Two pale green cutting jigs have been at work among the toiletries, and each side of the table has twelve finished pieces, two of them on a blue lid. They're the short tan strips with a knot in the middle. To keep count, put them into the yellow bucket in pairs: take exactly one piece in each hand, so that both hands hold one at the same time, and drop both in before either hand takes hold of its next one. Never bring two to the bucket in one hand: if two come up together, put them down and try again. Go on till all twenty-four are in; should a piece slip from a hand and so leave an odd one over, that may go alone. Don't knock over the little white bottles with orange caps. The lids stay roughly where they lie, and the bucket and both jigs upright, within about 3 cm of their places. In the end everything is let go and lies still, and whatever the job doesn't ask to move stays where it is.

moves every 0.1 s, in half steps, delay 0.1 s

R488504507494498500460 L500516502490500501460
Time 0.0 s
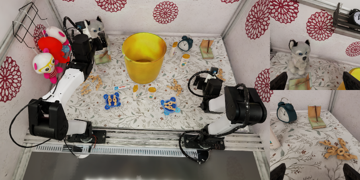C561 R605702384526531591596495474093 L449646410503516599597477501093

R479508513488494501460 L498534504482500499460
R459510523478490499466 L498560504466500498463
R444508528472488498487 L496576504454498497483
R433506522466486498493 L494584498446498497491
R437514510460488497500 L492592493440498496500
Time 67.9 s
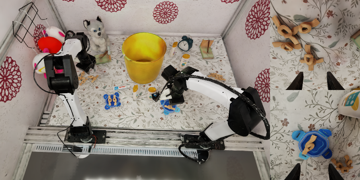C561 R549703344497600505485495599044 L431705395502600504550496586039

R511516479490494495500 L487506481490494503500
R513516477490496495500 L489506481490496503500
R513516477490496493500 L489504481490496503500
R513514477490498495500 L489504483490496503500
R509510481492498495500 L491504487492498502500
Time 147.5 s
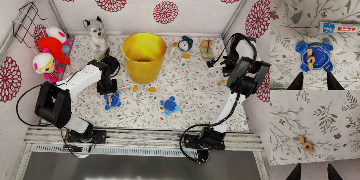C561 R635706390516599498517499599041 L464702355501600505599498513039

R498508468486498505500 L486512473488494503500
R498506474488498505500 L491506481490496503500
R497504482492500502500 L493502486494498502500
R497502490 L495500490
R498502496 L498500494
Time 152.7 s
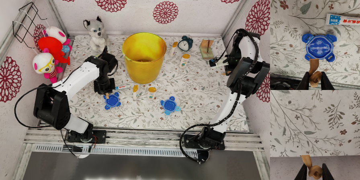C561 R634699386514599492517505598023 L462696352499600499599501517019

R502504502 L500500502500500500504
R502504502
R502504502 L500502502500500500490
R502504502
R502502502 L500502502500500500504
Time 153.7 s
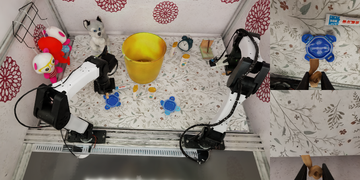C561 R635699387515599493517505598023 L462696352500600500599500517019

L500502500500500500490
R500504500
R500504500 L500502500500500500504
R483486513506502502490 L507486510506502496500
R466466526514504503490 L513468521514502493490
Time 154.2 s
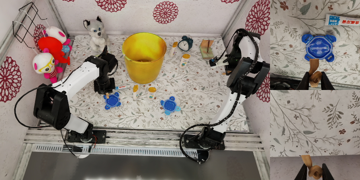C561 R635698388515599494517503598023 L463696352500600500599500517019

R431430544528506506490 L527436540527504486490
R399402558541508509490 L536408556537506480504
R379374560549510513490 L542392561543508477500
R374354560555514517490 L544388561543510477490
R373350552555518521490 L546394561541512477490
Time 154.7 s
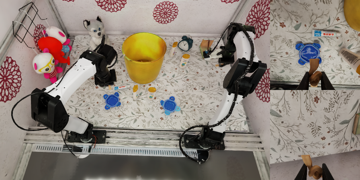C561 R619684399512598514519484597023 L468681362510597520598487514019

R373360544552520525490 L548396563541512477504
R366372536546520529490 L550394565543512477500
R362376533544520531490 L554392569545514477490
R355380525542520535490 L561394572545516479490
R353380519543520539490 L563396576545516481504
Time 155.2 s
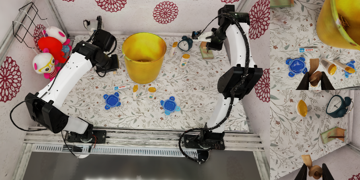C561 R593663408502592540530461587023 L476661373523587543596473503019

R347386514539522544490 L569404584543518485500
R343390516537524548490 L572408590543518487490
R334410512529524552490 L578426597544520493490
R330428507523524555490 L581440603544522497504
R330460503509526556490 L580484601539524508500
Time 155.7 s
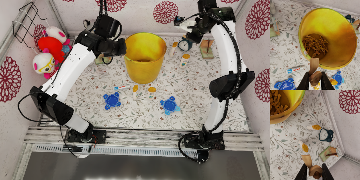C561 R558649409484582555549459577023 L490648391533574559594470485019

R330480501502526558490 L576516599531526514490
R346506504493526555490 L563542582521524519490
R360534507483524551490 L552550569517522519504
R397540512482520539490 L537532550515516513500
R425536513486516531490 L530514536514514507490
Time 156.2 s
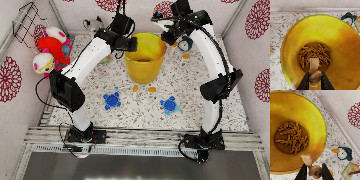C561 R533652407470580552565477573023 L498659402531576558595482473019

R453516511493512522523 L522500527512510503526
R467500510499508518523 L519496521512506501526
R473494510503504514516 L517494517510504499518
R477496509503502510500 L515490515510504497500
R479496509504500508500 L513492515508504498500
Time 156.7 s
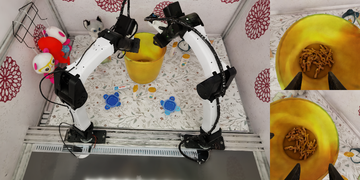C561 R529655407468581549570485570044 L499661403530575558594486470043

R479496509504500508500 L513492515508504498500
R481496509504500508500 L513492513508502498500
R481496509504500508500 L511492511506502498500
R482498507502498506500 L508494507
R488500505 L506496506
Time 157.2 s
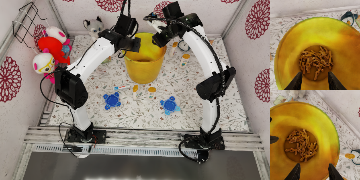C561 R527654408466579551571486569044 L500660405531574560594486468043

R494502502 L504496502
L502494500
L500496500
hold
hold
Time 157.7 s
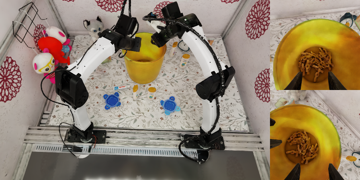C561 R526654408465579551570487570044 L501660405532573561594486468043

hold
hold
hold
R525490484498508500500 L486476493506502500500
R550480469496516502500 L471450488510504501500
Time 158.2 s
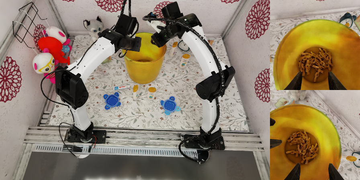C561 R526656408466580549571488570044 L501660405532573561593487467043

R592468440492530504500 L438410470516506503500
R627440420495542508500 L407374454522506505500
R652432406497552510540 L371382428517504509540
R658446400495556508540 L358412409507502514540
R652482394490556505531 L359488391485500519531
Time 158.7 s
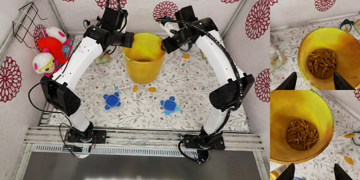C561 R549651391474582551586496551086 L481638397529565570594494466084

R646510393486556503511 L366560384465498524511
R632526398486552501506 L385608387451496525506
R622524402490550499500 L397616392447494525500
R590514426496538498500 L426588412459496519500
R567508446498530496500 L445560427469496512500
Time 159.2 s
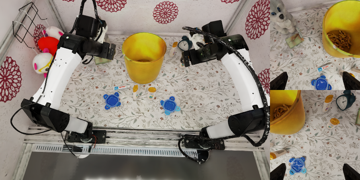C561 R570655374487586549597500526093 L462651382516581556596500471092

R540502471500518496500 L469534450480500505500
R529500484500512496500 L482522463486500503500
R521498489500508496500 L490518473490500501500
R519496489500508498500 L492518474492500501500
R519496489500506498500 L493516476492500501500
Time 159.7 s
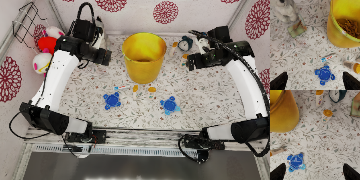C561 R572656371489586550598501520093 L459653379514584552596501472092

R519496489500506496500 L493514478492500501500
R515496489 L495508482
R507496492 L495506488
R506498496 L498506492
L498504498
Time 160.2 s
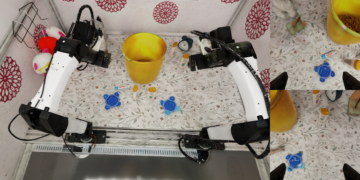C561 R575656370492586550598499518093 L458655376514586549596501472092

hold
hold
hold
hold
hold
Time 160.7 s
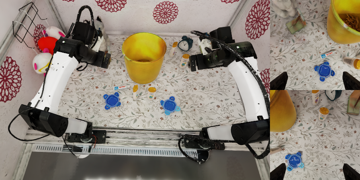C561 R575656370492586550598499518093 L458655376514586549596501472092

hold
hold
hold
hold
hold
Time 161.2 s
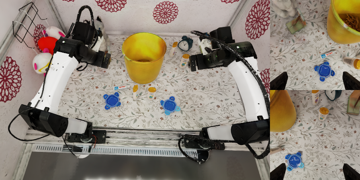C561 R575656370492586550598499518093 L458655376514586549596501472092

hold
hold
hold
hold
hold
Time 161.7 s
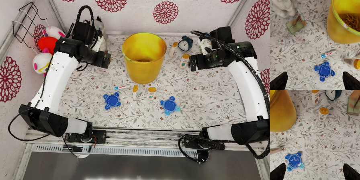C561 R575656370492586550598499518093 L458655376514586549596501472092

done
